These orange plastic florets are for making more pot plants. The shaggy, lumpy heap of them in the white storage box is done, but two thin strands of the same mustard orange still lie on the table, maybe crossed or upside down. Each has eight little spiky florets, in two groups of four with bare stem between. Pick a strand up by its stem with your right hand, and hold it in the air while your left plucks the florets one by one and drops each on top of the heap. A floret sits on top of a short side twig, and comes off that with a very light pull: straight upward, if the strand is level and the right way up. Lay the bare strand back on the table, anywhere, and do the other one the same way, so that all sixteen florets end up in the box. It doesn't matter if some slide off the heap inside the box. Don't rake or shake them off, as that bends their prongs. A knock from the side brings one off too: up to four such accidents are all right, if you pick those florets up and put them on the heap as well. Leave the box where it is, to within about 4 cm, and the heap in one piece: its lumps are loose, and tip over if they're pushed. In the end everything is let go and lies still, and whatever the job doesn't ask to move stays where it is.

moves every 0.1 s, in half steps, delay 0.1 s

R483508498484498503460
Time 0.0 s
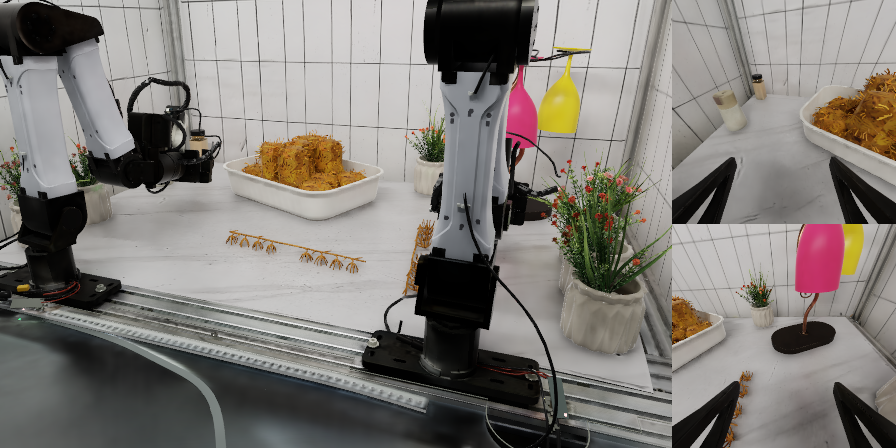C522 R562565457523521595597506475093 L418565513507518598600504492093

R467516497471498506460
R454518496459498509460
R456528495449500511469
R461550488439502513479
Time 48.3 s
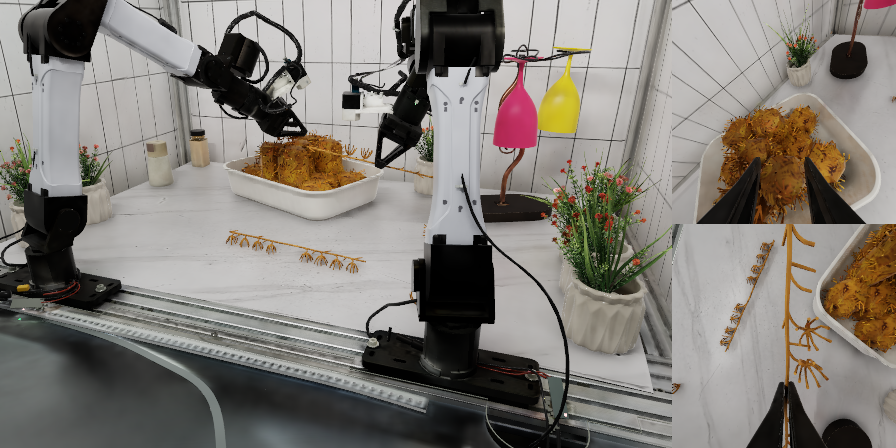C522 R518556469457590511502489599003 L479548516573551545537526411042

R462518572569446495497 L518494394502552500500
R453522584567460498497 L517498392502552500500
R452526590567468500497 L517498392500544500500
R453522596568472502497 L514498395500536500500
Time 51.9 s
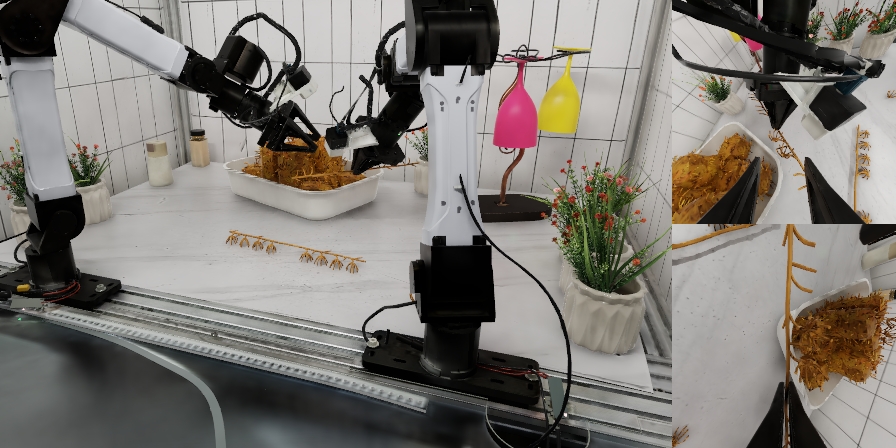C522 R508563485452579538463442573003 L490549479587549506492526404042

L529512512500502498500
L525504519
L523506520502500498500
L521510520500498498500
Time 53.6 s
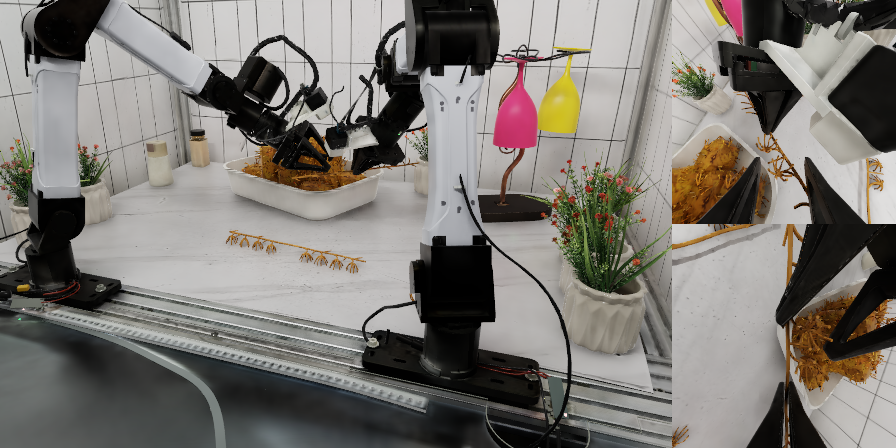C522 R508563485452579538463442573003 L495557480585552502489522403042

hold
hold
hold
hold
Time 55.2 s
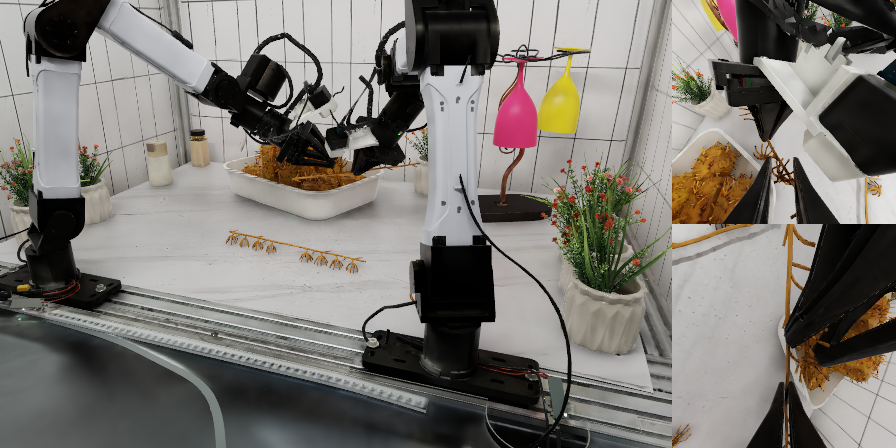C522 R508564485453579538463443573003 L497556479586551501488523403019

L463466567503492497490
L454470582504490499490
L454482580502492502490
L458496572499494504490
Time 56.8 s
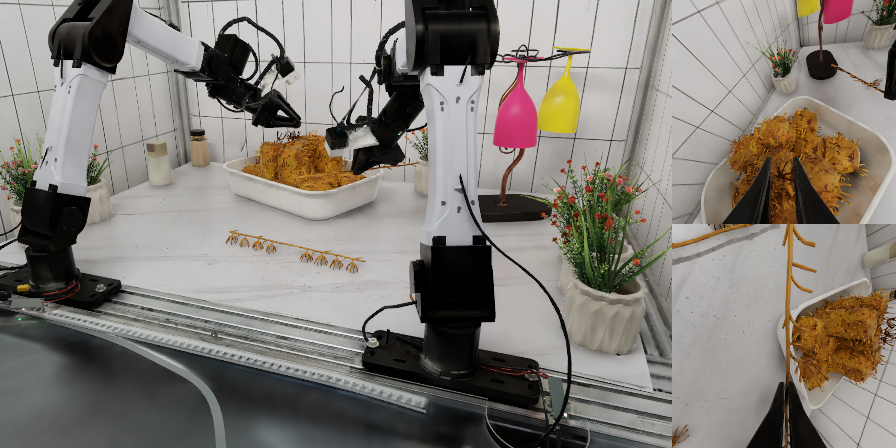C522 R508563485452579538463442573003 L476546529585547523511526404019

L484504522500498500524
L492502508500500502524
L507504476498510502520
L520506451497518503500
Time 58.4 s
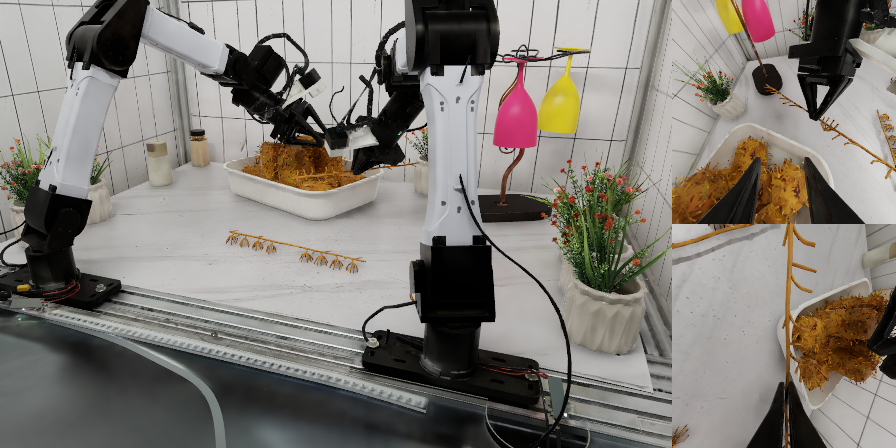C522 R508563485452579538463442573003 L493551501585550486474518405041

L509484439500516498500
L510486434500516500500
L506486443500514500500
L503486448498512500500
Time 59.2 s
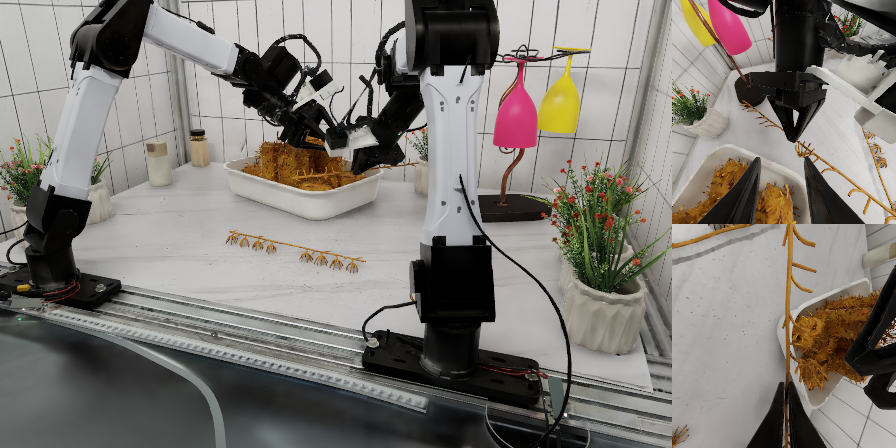C522 R508563485452579538463442573003 L499551491583550477464518408041

L497488460500508498500
L495488460500508500500
L496488462500508498500
L496484470500508498500
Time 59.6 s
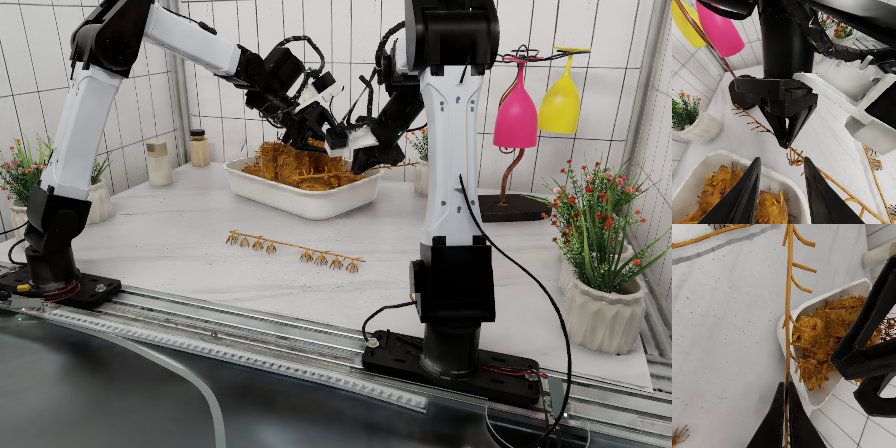C522 R508563485452579538463442573003 L500551488583550475462517409041

L493484475
L489484480
L489484480
L489484480
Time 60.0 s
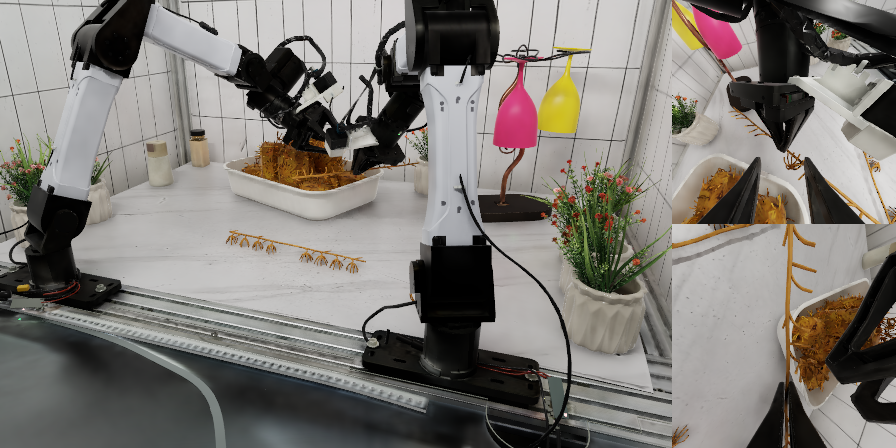C522 R508563485452579538463442573003 L501551486582550474461517410041

L490486482
L493492485
L496500491
L499508494
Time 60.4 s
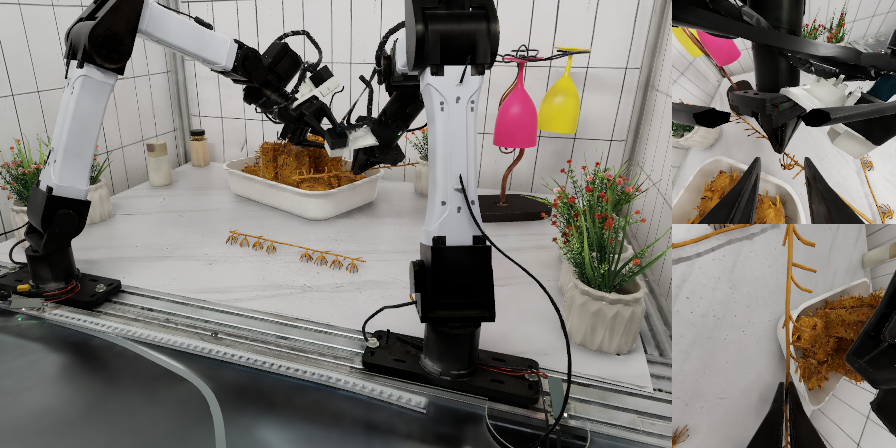C522 R508563485452579538463442573003 L500548485583549473460518410041

L500508498
L500504500
hold
hold
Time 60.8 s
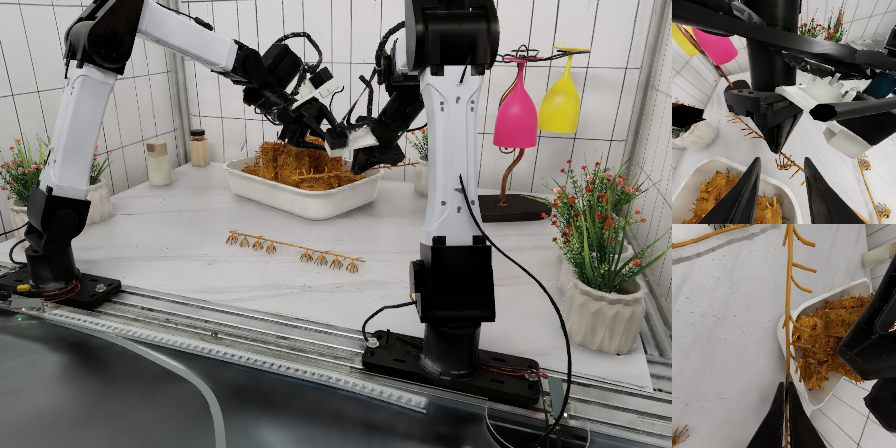C522 R508563485452579538463442573003 L500549484582550472459517410041

L504506501
L506510499498500500500
L510522500496502501500
L511530502495502503500
L511536504495500503500
L513540505493500506500
L513542505493500506500
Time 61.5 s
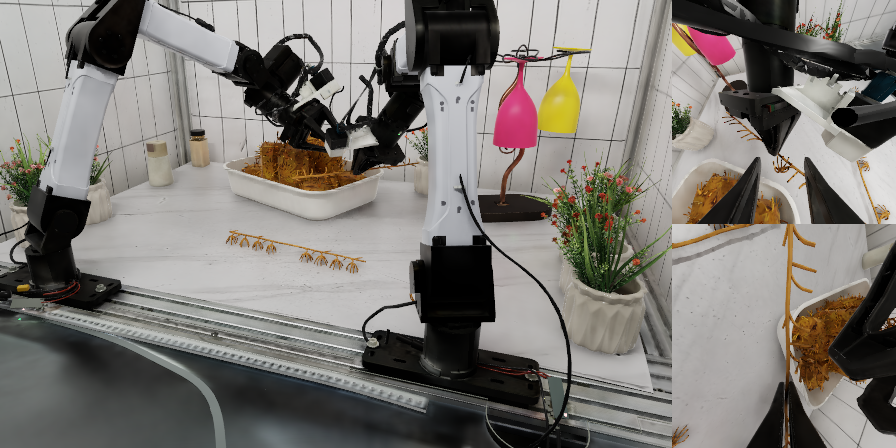C522 R508563485452579538463442573003 L500550483582550471458516411041

L514544507493500506500
L512540508495500505500
L512536510495500503500
L512530510
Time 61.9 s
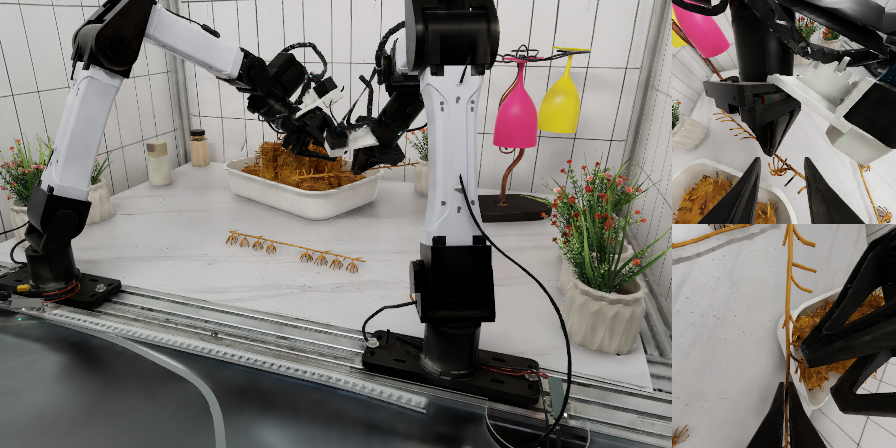C522 R508563485452579538463442573003 L501554482580551469457513411041

L512524508
L510518508
L510516508
L510516508
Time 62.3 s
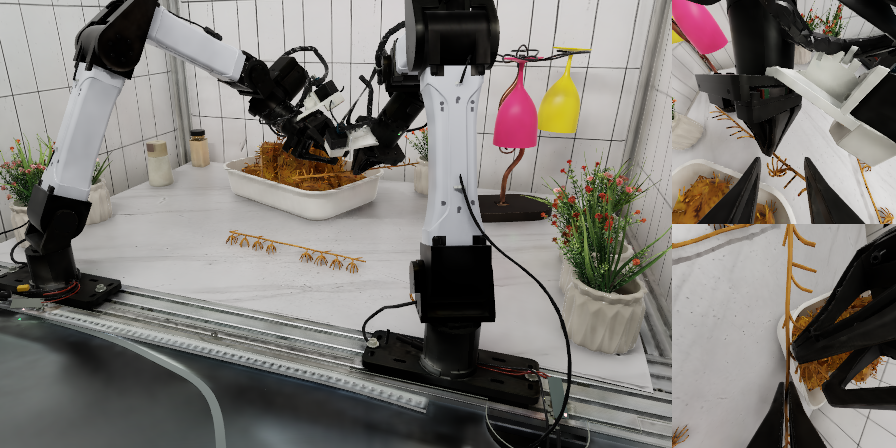C522 R508563485452579538463442573003 L501555483580551469457513411041

L510516508
L508514508
L508506507
L505496505
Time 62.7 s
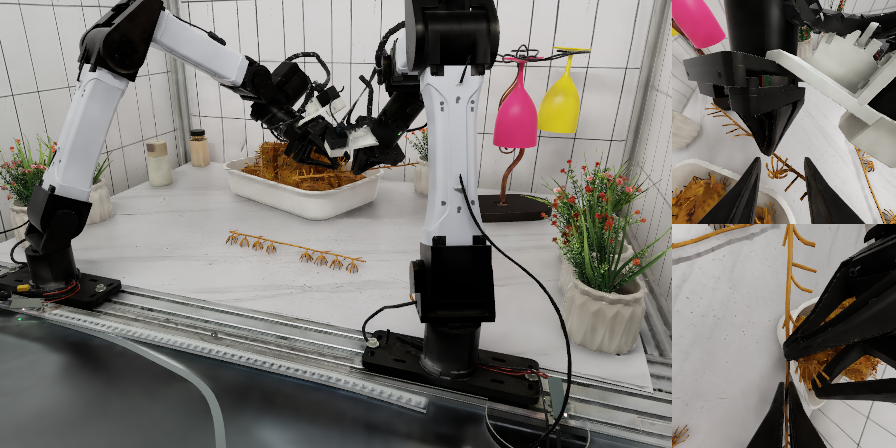C522 R508563485452579538463442573003 L502558483580551468457511410041

L503490503
L502494502
hold
hold
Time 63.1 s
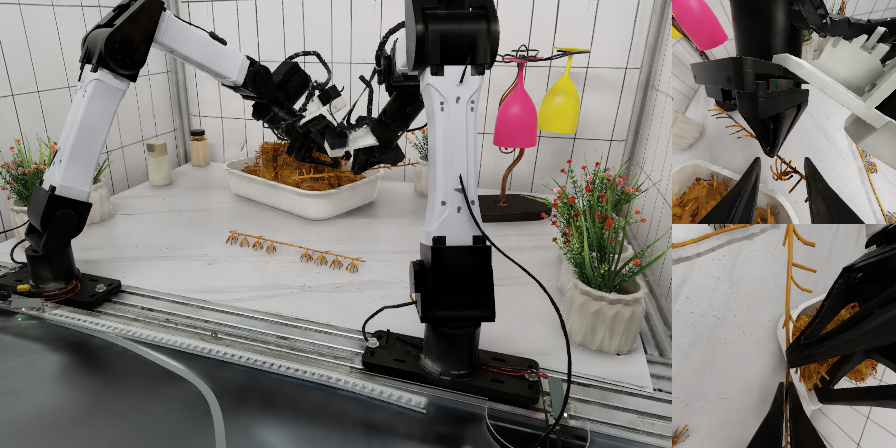C522 R508563485452579538463442573003 L502557484580551468457512410041

hold
L500500498500500502460
L500502498500500502460
L500500498500500502481
L500500498500500502482
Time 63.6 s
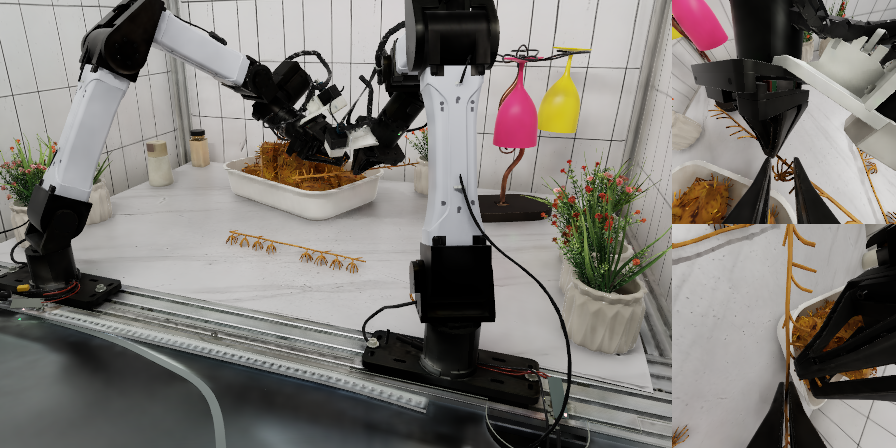C522 R508563485452579538463442573003 L502557484580551468457512410020

L501494494502502500482
L504488491
L505480487503504497490
L508472482505504495490
L508472482507504494490
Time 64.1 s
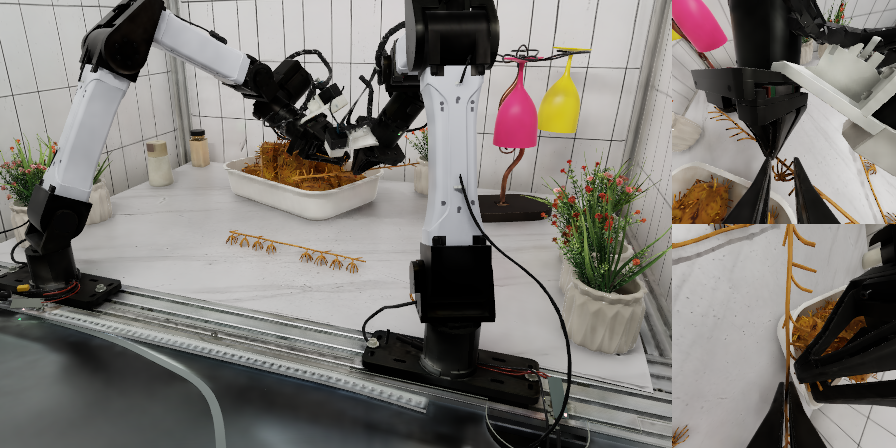C522 R508563485452579538463442573003 L503557483580551468457512411020

L503470487507502494490
L489464523505492495490
L476460550503484495490
L468454577503478493490
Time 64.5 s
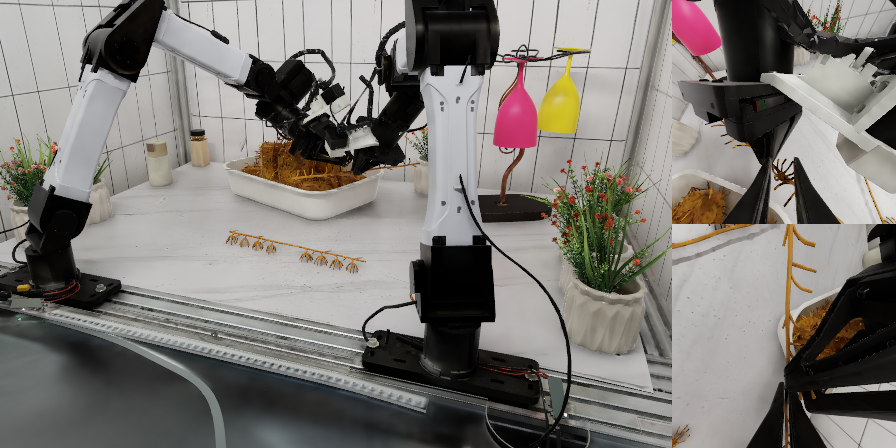C522 R508564485452579538463442573003 L504556481580550467455512411020

L461452592501472494490
L454456600501470494490
L457460593499472496490
R508502488492514502497 L460464591499474496490
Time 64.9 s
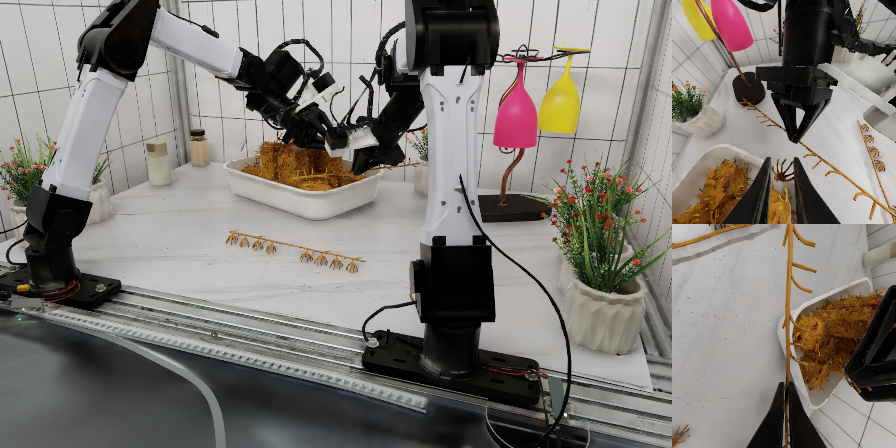C522 R508564485452579538463442573003 L499552494584549477467512406020

R513506475483526506497 L463468592499474496490
R520510461477538505497 L459482593495474497490
R526506451473544506497 L457498593492474500490
R528498451474548504497 L457508593490474500490
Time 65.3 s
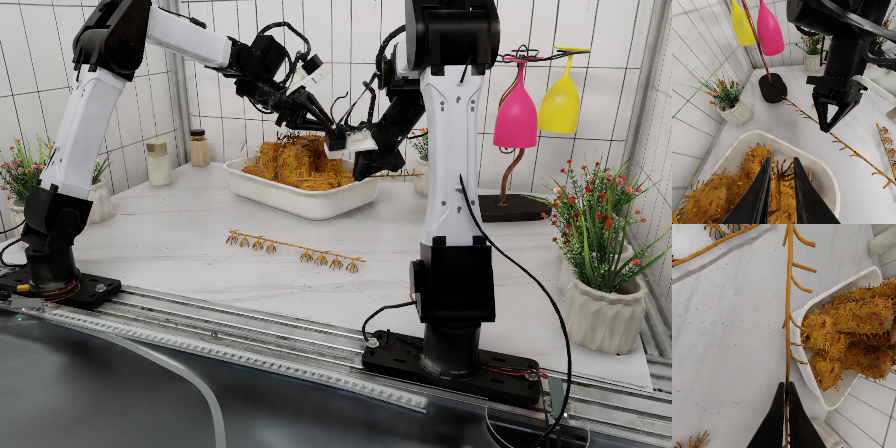C522 R509566482454581536473448581003 L494545508588546488479514403020

R531496452476550503497 L459508593492474500490
R532504448474552504497 L458506591494476499490
R532510448472552504497 L459508593498478498490
R534514450474554504497 L457512595500478498490
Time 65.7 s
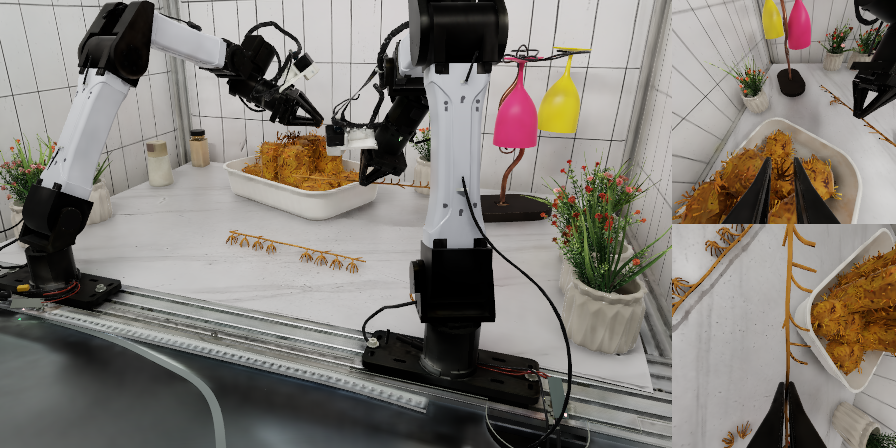C522 R512567476459584536494458591003 L489544521590544497490512401020

R534514450474554504497 L455516596502480500490
R534516450476556503497 L455520596504482499490
R533514454478556503497 L458520597506482499490
R533516456478556503497 L462518578504484499490
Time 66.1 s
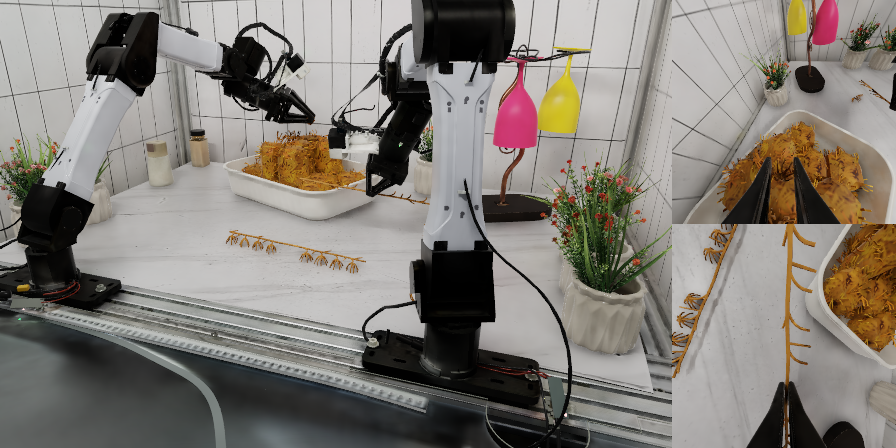C522 R515570470466588534518471594003 L484545535590543505499514401020

R534516458480556502497 L468514562504488499490
R534518458482556502497 L478508540502492500523
R534520458484556499497 L485502526502494500523
R533520462485558499497 L466492514500492500520
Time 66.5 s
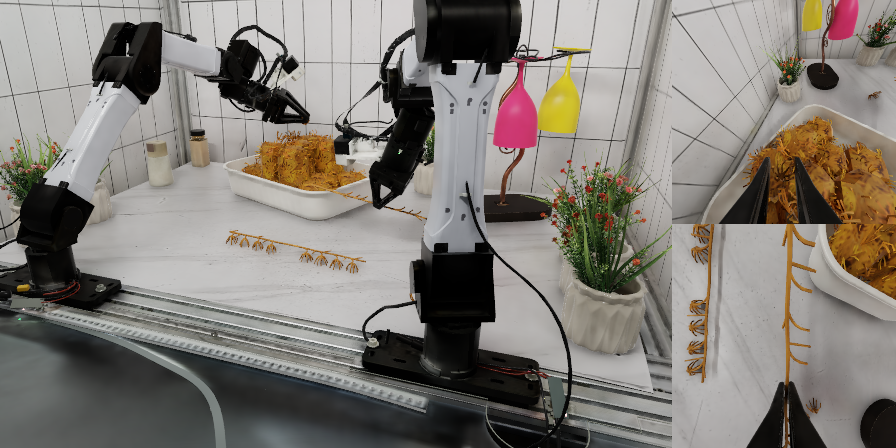C522 R518574463472591531542482589003 L481546543590542510503515401031

R532520467488558501497 L446484508500488502500
R530522467490558500497 L427478504498484502500
R530522467490558500497 L416462500500484502500
R530522467492558500497 L414446498504482499500
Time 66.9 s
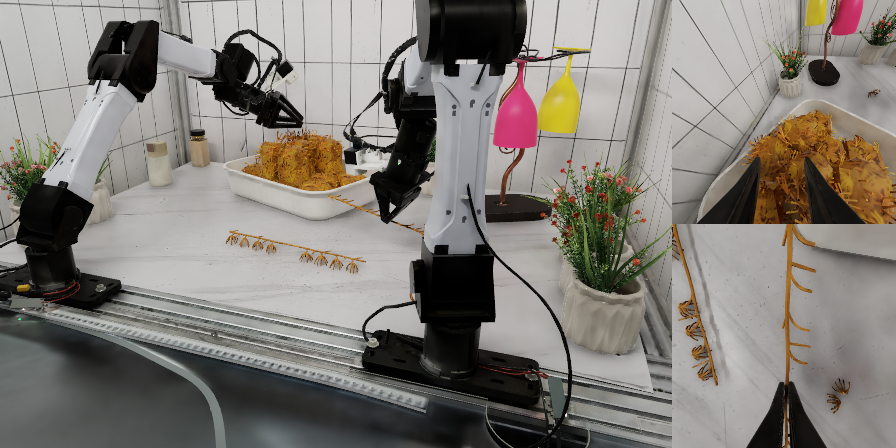C522 R522579458480594529564491576003 L476549543589543511507512401042

R529518471494554499497 L419448495504484499500
R522512479498542498497 L437464493502486502500
R516516490495526497497 L446476495502488502500
R514520497495514495497 L452484494500490502500
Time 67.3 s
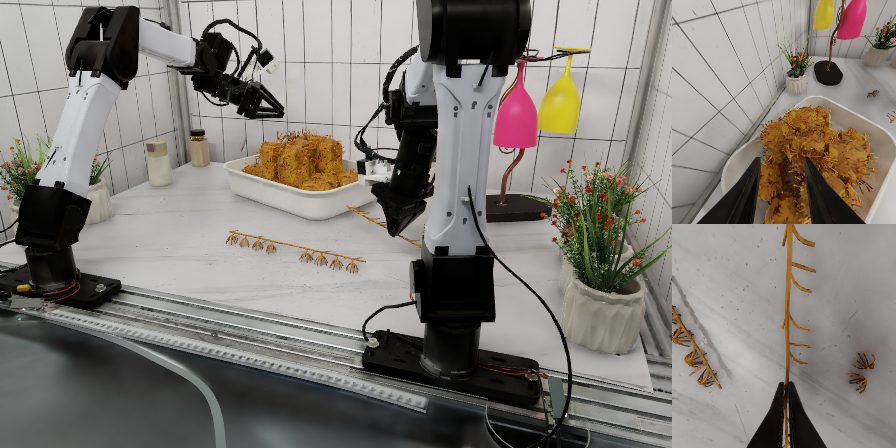C522 R524583453485595527579495561003 L466543543589543517513512402042

R512526497493508495497 L450486495500488502500
R510530498490504494497 L450480497500488502500
R508522498493504495497 L458478497502490502500
R508516500495502495497 L469478499504492501500
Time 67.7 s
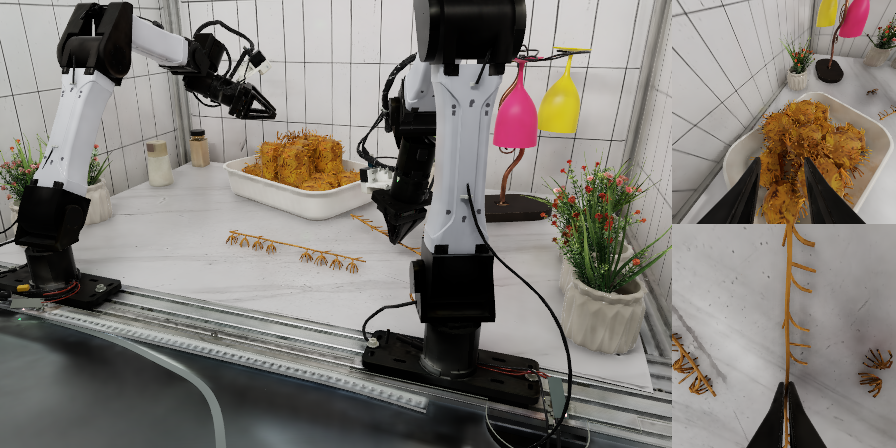C522 R525587452486596523583498556003 L461544542588544519516510402042

R507512505497502495497 L477482497502494502500
R507514505497500495497 L479486496502494502500
R507514505497500495497 L479486498502494502500
R509512504497500495497 L479486498502494502500
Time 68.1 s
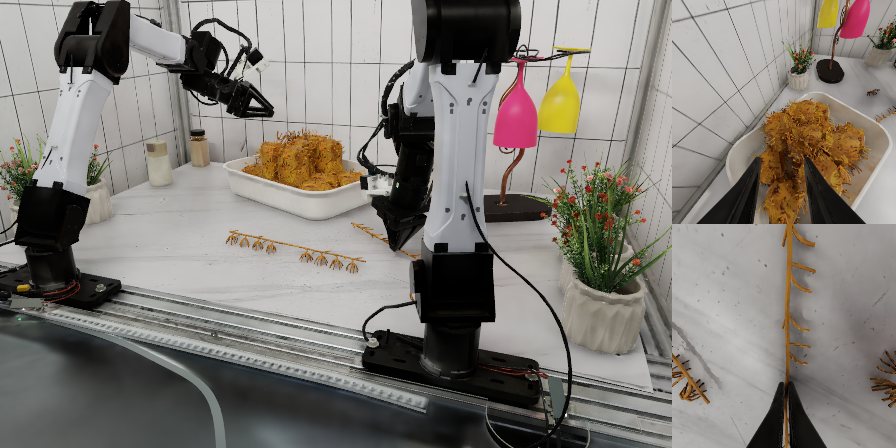C522 R525589452487597520583500556003 L460543542588544519517510402042

R508506507 L482484500504494501500
R508500507 L488490501
R507498505 L494498501
R509498504 L499504504
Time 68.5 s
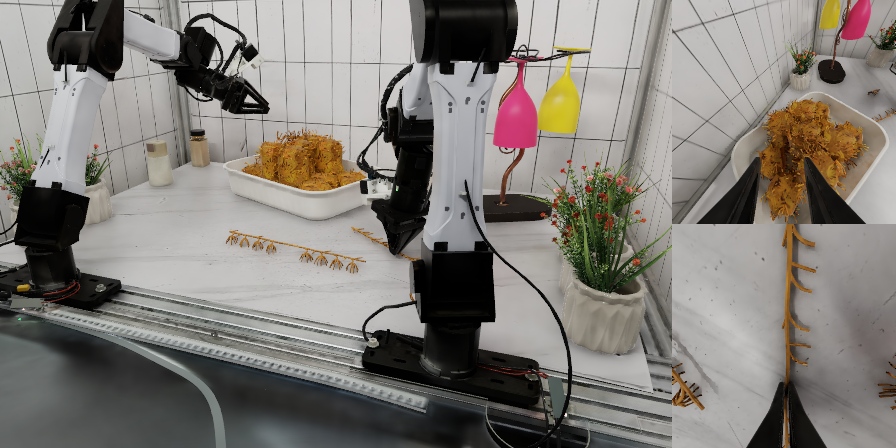C522 R525591452487598517583501556003 L458540541587544522519511402042

R509498504 L501504504
R507498505 L501504504
R505498503 L502504502
R505498503 L502504502
